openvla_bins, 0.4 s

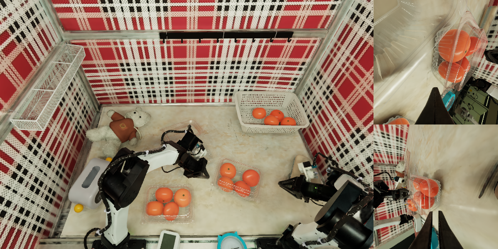R 390 244 826, -66 3 75, 58 66 48, 12. L 86 225 883, 66 59 46, 71 -32 -62, 0. Camera 890, 0 -64 -77

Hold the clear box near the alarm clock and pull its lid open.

111 147 124 128 119 147 29 128 128 128 128 128 128 0
